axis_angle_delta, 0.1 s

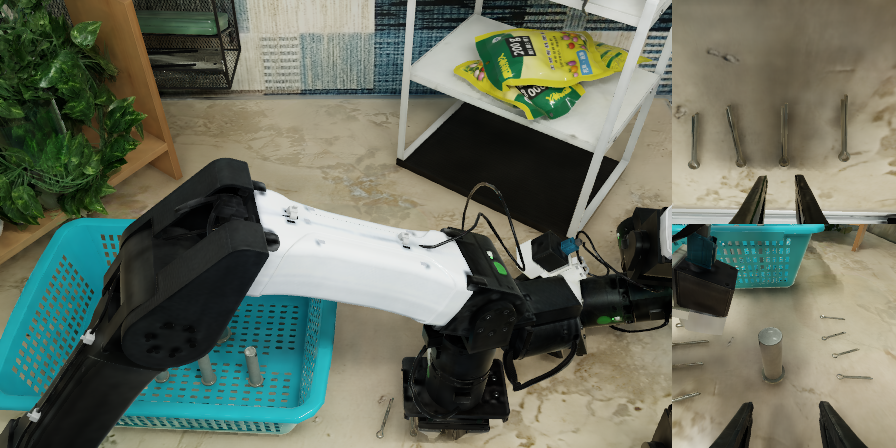R 250 -183 43, 13 91 -38, 99 -13 1, 50. L 108 -101 25, -1 1 -100, -2 -100 -1, 23. Camera -244 0 713, 69 2 -72, 2 -100 -2

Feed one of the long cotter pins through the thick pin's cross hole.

right position: -0.2 0.5 0.1; rotation: 0.82 0.24 0.53 1.8; gripper: 5.0
left position: 0.3 -0.1 0.5; rotation: -0.80 -0.36 0.47 1.0; gripper: 2.2
